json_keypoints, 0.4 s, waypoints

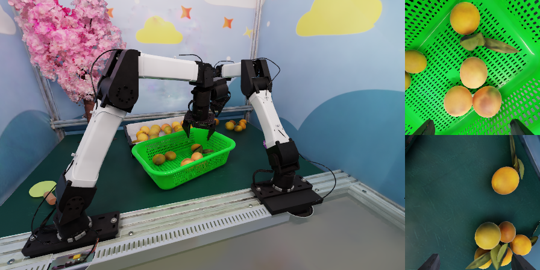R 540 -280 132, 39 -12 -91, 68 -63 38, 65. L 219 -75 144, 27 1 -96, -36 -93 -11, 72. Camera -402 90 432, 88 -26 -40, -28 -96 0
{"right": {"points": [493.2, -265.5, 241.4, 511.4, -253.5, 116.0, 569.1, -307.1, 148.0]}, "left": {"points": [187.1, -76.2, 259.4, 202.4, -117.9, 138.8, 235.6, -32.5, 148.7]}}

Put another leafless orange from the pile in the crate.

{"right": {"points": [500.4, -289.7, 232.7, 513.5, -284.1, 106.3, 572.7, -334.9, 138.3]}, "left": {"points": [184.6, -87.7, 239.0, 201.3, -121.4, 116.0, 233.5, -36.3, 131.7]}}
